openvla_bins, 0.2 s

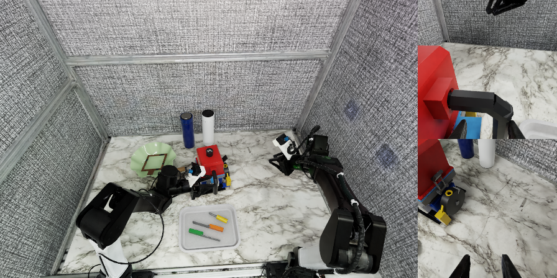R 269 84 836, -55 -3 83, 73 -49 47, 29. L 5 178 842, 94 -9 32, 29 71 -64, 38. Camera 885, -1 -68 -73

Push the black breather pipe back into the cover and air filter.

128 128 128 128 128 128 83 104 125 127 124 115 125 104
